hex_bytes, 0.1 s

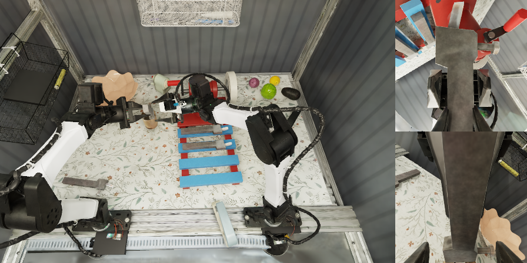R -153 648 511, -98 18 -7, -16 -55 82, 61. L -187 622 489, 80 42 42, -15 -55 83, 24. Camera 863, -1 84 54, 100 1 0

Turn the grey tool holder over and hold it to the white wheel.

80380281D8008008005D97FC8017FD800800800FFF
